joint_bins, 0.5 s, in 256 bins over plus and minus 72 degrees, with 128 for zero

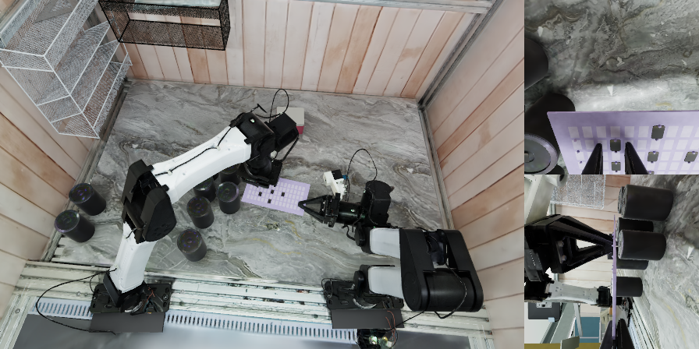R joints -1 76 7 45 -76 61, 210 -146 124, 25 96 -9, 7 -11 -99, 1. L joints -51 123 117 -79 1 -33, 270 -38 131, 5 -7 -100, -32 -95 5, 18. Camera -120 -24 871, 49 -2 -87, -2 -100 1

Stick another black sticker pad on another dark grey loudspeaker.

128 128 128 128 128 128 0 128 129 129 127 128 128 52
